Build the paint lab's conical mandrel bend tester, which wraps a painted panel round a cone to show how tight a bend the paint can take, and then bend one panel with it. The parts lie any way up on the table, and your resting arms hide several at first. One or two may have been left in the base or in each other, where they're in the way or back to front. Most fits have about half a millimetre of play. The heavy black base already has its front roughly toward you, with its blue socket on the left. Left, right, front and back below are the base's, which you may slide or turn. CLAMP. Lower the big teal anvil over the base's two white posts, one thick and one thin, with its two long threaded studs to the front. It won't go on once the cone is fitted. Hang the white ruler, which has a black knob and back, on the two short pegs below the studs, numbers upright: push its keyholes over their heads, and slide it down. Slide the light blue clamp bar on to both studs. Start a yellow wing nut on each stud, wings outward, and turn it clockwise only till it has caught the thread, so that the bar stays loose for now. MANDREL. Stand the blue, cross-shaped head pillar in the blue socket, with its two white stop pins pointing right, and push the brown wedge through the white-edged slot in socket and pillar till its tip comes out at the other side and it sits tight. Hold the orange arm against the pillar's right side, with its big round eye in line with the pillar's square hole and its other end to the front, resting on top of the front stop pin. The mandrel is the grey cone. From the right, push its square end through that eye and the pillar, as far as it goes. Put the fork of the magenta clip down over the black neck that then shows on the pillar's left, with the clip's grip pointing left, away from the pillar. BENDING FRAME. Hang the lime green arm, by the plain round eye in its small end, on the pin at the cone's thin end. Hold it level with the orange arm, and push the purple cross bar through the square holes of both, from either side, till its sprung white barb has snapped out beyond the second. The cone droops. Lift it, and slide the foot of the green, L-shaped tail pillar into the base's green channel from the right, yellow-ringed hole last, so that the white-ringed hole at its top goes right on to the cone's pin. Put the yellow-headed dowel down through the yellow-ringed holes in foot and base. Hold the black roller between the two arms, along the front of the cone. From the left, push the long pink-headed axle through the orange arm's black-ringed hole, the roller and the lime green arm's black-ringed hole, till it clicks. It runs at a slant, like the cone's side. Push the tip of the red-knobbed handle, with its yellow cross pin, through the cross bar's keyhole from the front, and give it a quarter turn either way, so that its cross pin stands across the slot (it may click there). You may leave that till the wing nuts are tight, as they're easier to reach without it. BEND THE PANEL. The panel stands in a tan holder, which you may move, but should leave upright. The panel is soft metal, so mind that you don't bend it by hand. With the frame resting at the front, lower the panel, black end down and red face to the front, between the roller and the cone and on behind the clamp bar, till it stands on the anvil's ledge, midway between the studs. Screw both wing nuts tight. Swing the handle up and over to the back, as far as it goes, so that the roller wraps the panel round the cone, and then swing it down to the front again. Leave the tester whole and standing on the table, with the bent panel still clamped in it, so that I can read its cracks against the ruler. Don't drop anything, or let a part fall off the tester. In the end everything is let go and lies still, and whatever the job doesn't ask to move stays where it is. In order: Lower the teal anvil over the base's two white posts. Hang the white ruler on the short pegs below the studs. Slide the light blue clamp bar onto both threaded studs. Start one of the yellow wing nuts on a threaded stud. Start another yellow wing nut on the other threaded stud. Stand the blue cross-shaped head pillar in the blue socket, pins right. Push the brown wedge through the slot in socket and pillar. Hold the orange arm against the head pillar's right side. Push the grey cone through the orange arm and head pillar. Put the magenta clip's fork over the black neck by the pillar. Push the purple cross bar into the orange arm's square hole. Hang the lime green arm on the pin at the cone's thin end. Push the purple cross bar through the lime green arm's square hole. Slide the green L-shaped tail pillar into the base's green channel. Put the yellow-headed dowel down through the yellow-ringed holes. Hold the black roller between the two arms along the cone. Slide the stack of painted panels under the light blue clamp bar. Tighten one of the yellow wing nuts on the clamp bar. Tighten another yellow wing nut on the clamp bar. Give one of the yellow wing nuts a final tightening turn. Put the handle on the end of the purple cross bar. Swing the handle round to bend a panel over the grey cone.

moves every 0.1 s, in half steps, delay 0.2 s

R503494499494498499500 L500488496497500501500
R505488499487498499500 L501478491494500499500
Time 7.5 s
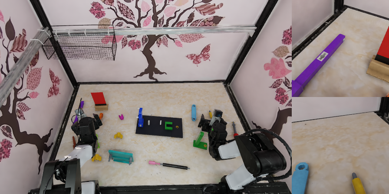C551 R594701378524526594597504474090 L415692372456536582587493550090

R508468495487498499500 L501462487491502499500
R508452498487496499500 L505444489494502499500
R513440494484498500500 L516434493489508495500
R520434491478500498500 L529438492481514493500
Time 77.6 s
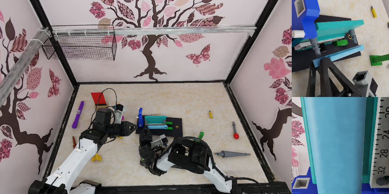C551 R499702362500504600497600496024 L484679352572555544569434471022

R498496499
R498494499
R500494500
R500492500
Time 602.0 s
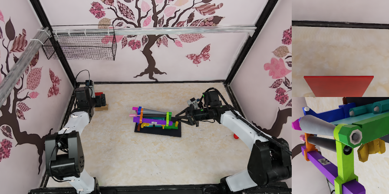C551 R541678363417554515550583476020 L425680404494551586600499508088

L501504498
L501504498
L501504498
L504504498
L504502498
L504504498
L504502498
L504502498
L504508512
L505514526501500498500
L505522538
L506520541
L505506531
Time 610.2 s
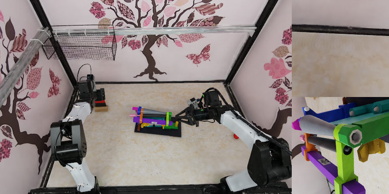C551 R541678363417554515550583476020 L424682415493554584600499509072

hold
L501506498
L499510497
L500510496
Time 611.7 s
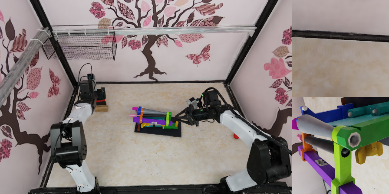C551 R540680363418555514553583481020 L426679414490551586599500511072

R498482508530480485500 L552448473511488505500
R496484507528480484500 L548458471507488504500
R495484509528480484500 L554464470504488505500
R496488507521484489500 L533482476501490503500
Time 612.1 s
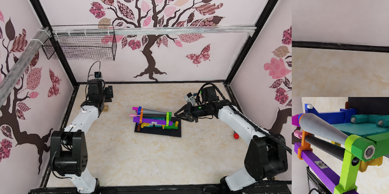C551 R539677366420559514559581498020 L438668410487543589599502513072

R496486507521484489500 L536486472498490503500
R497484505522482487500 L540486468498492503500
R495480509524480487500 L553482462498492503500
R495478509527478486500 L565474458499494502500
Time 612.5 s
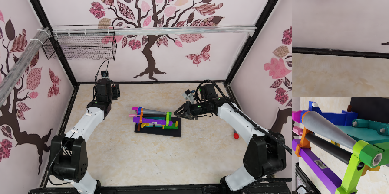C551 R539676367422561514563577511020 L448663406486540591599502514072

R494480506525478485500 L564472460497492501500
R495482504525478485500 L558470463497490501500
R496488502518482490500 L531476477497490501500
R497488501518482490500 L536478480497490501500
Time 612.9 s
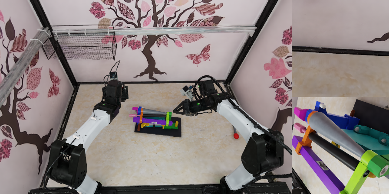C551 R538672369424564514565571527020 L461659400487539591599503513072

R498486503519482488500 L546482479496490500500
R495482504523480486500 L561482476496492500500
R495478504524478487500 L575484473494494499500
R495480501524476487500 L569492474491494499500
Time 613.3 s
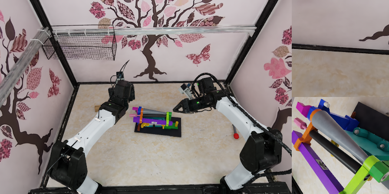C551 R538671370426566514565565539020 L470655396487540591599501514072

R497484501523476486500 L566498477490492501500
R498490499516482489500 L542510486489490503500
R497488498513484489500 L543512484488494504500
R497486498512486491500 L549512481488496504500
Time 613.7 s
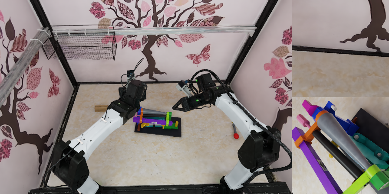C551 R537667372428568515563556553020 L484649391491539592599497511072

R495480501515484491500 L566506477490500505500
R496484500511488493500 L556508481491500506500
R496484500512486491500 L554512477488502509500
R497484498512484491500 L551514475487502511500
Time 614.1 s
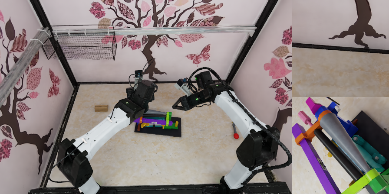C551 R536665372429569515561550561020 L494646387495541591600495508072

R494482499514484492500 L555514475486502512500
R495486497511488493500 L543518479488500512500
R499486495511488493500 L531516479490500513500
R499484497511488493500 L516514482491498511500
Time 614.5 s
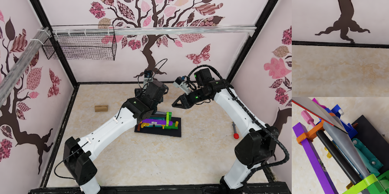C551 R536663373430570515558544568020 L504644383500543590600494503072

R501482498511490493500 L515506483494498510500
R499484497509490494500 L516504486495498509500
R500488496508492495500 L513508489494496510500
R498490496506492494500 L509514494495496511500
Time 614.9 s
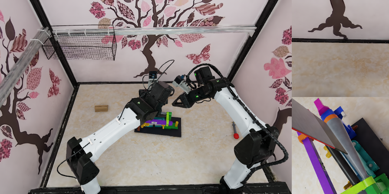C551 R536660373431571516556538574020 L508642379502545589600494500072

R500492496505494496500 L504526498494496513500
R499490495505494496500 L501536498494496513500
R501492494505492496500 L500540500493496515500
R501490494506492494500 L500546500493496515500
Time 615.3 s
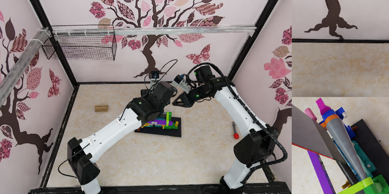C551 R536659373431571516554535576020 L510640378504545589600493499072

R501490494505494496500 L500546500493496515500
R500496496 L499542502494496513500
R500498496 L498534503495494511500
R499498495 L498530503495494511500
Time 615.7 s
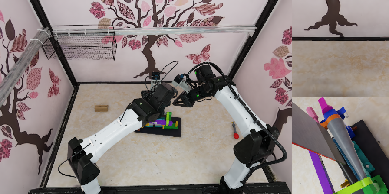C551 R536658373432571516552532579020 L511642377504546589600494499072

R499498495 L498530503495494511500
R499496497 L500530504495496511500
R499496497 L500528504495496511500
L498524503496498510500
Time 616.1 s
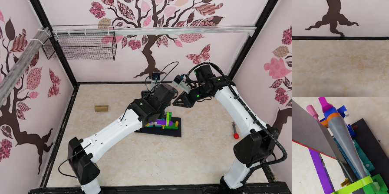C551 R536658373432572515552532579020 L511642377503546589600495500072

L497514501497498505500
L497504498
hold
hold
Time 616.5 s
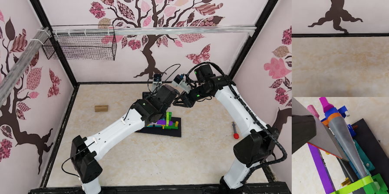C551 R536658372432572515552532579020 L511646378500547588600499501072

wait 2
L501504498
L499510497
L499516497
L499516497
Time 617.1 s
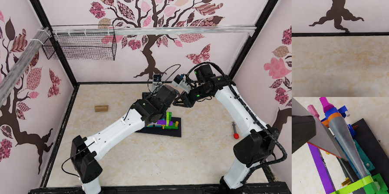C551 R536658372432572515552532579020 L511647378499548588600499501072

L501500498503500495500
L503488499505500491500
L503480499505500491500
L502482501507500493500
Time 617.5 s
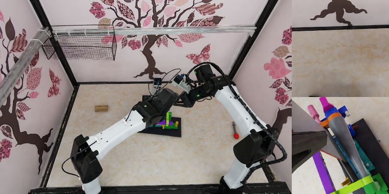C551 R536658372432572515552532579020 L510651377498550587600502502072

L500482500506500494500
L500482500506500494500
L498480499506500494500
L498482499503500495500
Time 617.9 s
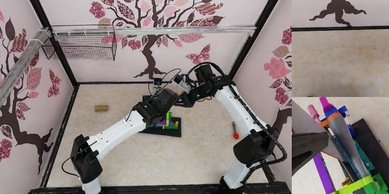C551 R536658372432572515552532579020 L511651377498549587600501502072

L497484498
L498490499
L498492499
L500494500
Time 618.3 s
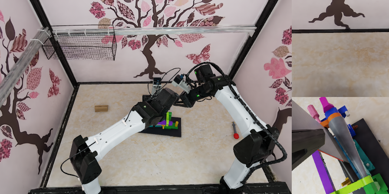C551 R536658372432572515552532579020 L511650377499548588600499502072

L500496500
hold
hold
hold
L500496500
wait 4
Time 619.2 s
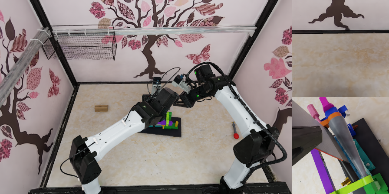C551 R536658372433572515552532579020 L511649377499548588600499502072

hold
hold
L502504501
L502506501502500497500
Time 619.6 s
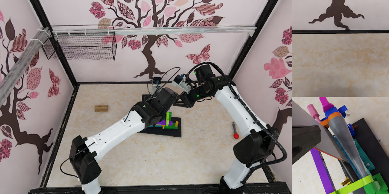C551 R536658372433572515552532579020 L511649377499548588600499502072

L502512501
L502516501
L502524501
L502532501
L502534501
L502534501
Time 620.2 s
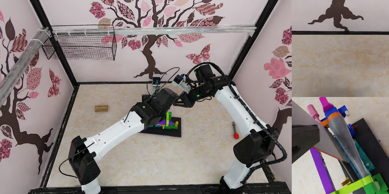C551 R536658372432572515552532579020 L511649377500547588600497502072

L502530501
L502528501
L502528501
L502530501
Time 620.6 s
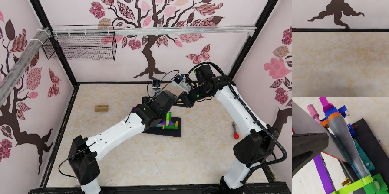C551 R536658372432572515552532579020 L510653377499548588600498502072

L502532501
L502532501502500501500
L502526501
L501526498
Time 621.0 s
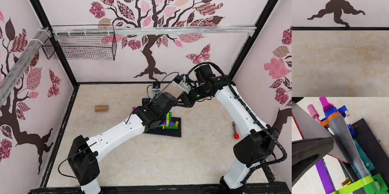C551 R536658372432572515552532579020 L510656377499547588600498502072

L501528498
L499530497
L499524497
L501516498
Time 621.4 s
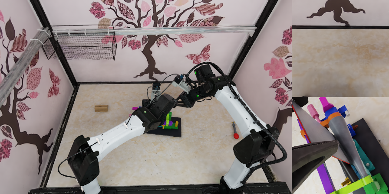C551 R536658372432572515552532579020 L510658377499547588600498502072

L501512498
L499512497
L499512497
L498512499
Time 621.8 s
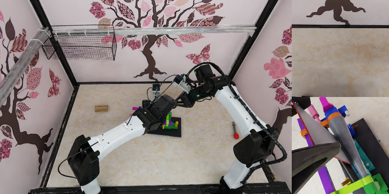C551 R536658372432572515552532579020 L511659377500547588600498502072

L500506500
hold
hold
hold
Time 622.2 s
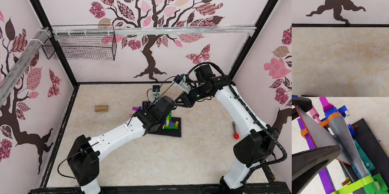C551 R536658372432572515552532579020 L511660377499547588600498502072

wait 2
L499504502
L501506503501500498500
L501510503
L500512504500500500500
L500512504
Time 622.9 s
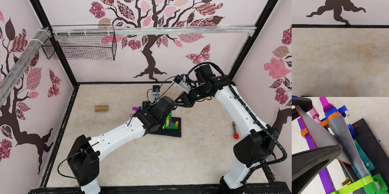C551 R536658372432572515552532579020 L511661377499546589600498502072

L500514504
L500514504
L501514503
L501512503
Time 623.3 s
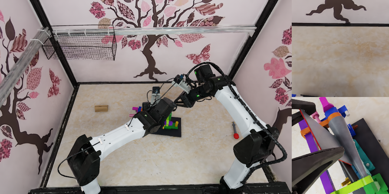C551 R536658372432572515552532579020 L510663377499547588600498502072

L499516502
L499518502499500502500
L501510503
L501506503
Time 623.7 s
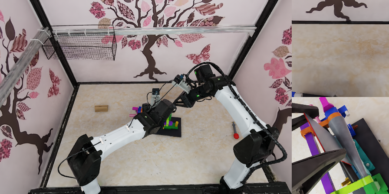C551 R536658372432572515552532579020 L510666377499547588600498502072

L501506503
L501506503
L501506503
L499506502
L499506502
L499504502
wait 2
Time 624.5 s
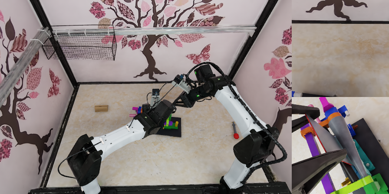C551 R536658372432572515552532579020 L510666377499547589600498502072

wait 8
L502508501
L503512502
L502518504
L502522504
L501530503
L503532502
L503530502
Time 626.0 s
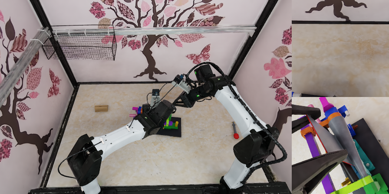C551 R536658372432572515552532579020 L510667377499546589600498502072

L503526502
L503520499
L503516499
L503514499
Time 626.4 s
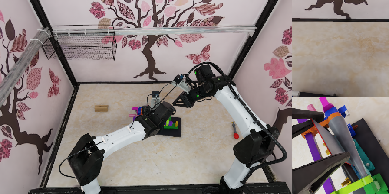C551 R536658372432572515552532579020 L510669377499546589600498502072

L502512501
L502514501
L502512501
L502510501
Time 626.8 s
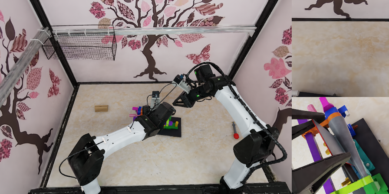C551 R536658372432572515552532579020 L510670377499546589600498502072

L501508498
L501508498
L501508498
L500508500
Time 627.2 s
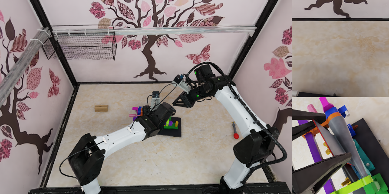C551 R536658372432572515552532579020 L511670377499546589600498502072

L500506500
L501506498
L501506498
L501506498
L500506500
L500506500
L500504500
L501500498
L501500498500500500514
L501500498500500500512
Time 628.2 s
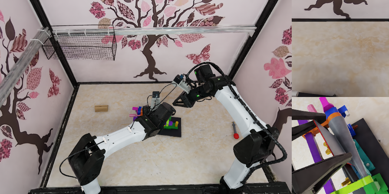C551 R536658372432572515552532579020 L511670377499546589600498502072

L498496499500500500507
L496484500
L496478500
L497478498
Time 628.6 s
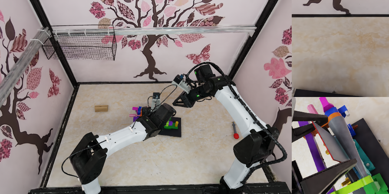C551 R536658372432572515552532579020 L511673377499548588600499502083

L497480498
L496480500
L496480500
L496480500
L497482501
L499486502
L499494502
L502496501
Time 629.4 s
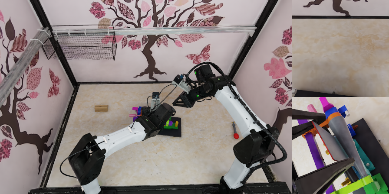C551 R536658372432572515552532579020 L511672377500547588600498501083

L501496503
L501496503
L501496503
L502496501
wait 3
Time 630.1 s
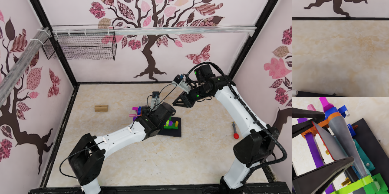C551 R536658372432572515552532579020 L511671377499546589600498502083

hold
L495494481500498500500
R500502500 L489484460499494502500
L486464447
L487448441500498500500
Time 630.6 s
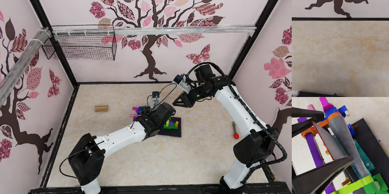C551 R536658372432572515552532579020 L510670376499546589600499502083

R500506504506506494500 L462444470499492497500
R496512510510514487500 L436450501498484499500
R498514511515518483500 L430464516497482501500
R496506514522522483500 L418476527497478501500
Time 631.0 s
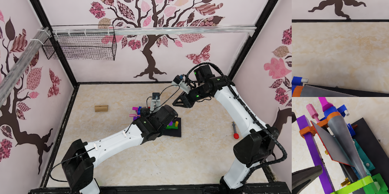C551 R535660372433573515553531579020 L509662369499546589600498502083

R497500517529526483500 L415482528498476499500
R495498520531528484500 L417482529502478497500
R489498519533530488540 L415480528503476495500
R484496518537532490540 L413484524503476495500
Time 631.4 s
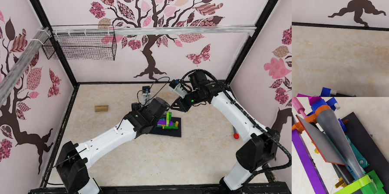C551 R533664371442578524560522577020 L497657374489546588599499513083

R483494516537534492537 L412492521502476497500
R478488505539530498517 L409500519502476497500
R473486498540526503509 L406508515501476498500
R473486491539522505500 L406516513498476499500
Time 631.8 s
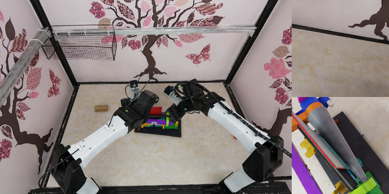C551 R529669368450578537568509573071 L484652378479543588597495525083

R468490487540520508500 L408520509498476499500
R466492486539518510500 L407522507498476499500
R470492491536518510500 L417524501498478499500
R466492498542522512500 L425526501498480499500
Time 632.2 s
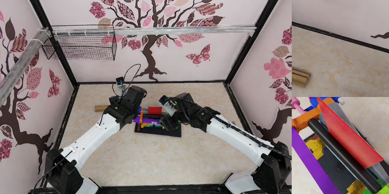C551 R523674360454574549571498570075 L469651381468543585593494537083

R462494505548528513500 L430526499498482499500
R461490507553532516500 L452526499498486499500
R462480512559536519500 L474524500498492499500
R477456530561544523500 L493520500
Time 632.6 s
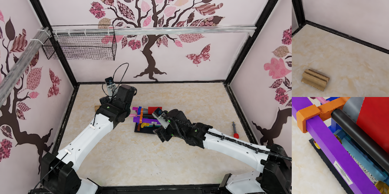C551 R517681354455569557572490569075 L458651381461543581589494546083

R489446540560550525500 L496520500
R494444541553550525500 L496520500
R496448530548546525500 L496520500
R493450519546546524500 L496518500
